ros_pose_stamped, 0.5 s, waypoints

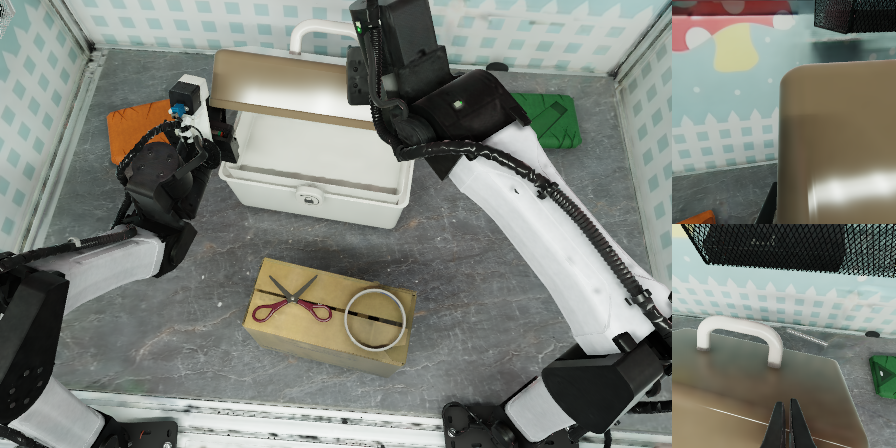R 448 -113 341, 84 3 -54, 2 -100 -1, 0. L 482 119 224, 96 -28 4, -28 -96 -3, 4. Camera 19 -34 807, 39 -2 -92, -4 -100 1
right_pose: {position: {x: 0.4476, y: -0.1133, z: 0.3409}, orientation: {x: -0.877, y: -0.009, z: -0.480, w: 0.010}}
right_gripper: {position: 0.0000}
left_pose: {position: {x: 0.4822, y: 0.1191, z: 0.2243}, orientation: {x: 0.686, y: -0.108, z: 0.714, w: 0.091}}
left_gripper: {position: 0.0038}

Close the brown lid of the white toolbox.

right_pose: {position: {x: 0.4808, y: -0.1179, z: 0.3211}, orientation: {x: -0.878, y: -0.024, z: -0.478, w: 0.011}}
left_pose: {position: {x: 0.4770, y: 0.1167, z: 0.1950}, orientation: {x: 0.722, y: -0.109, z: 0.676, w: 0.097}}
left_gripper: {position: 0.0436}
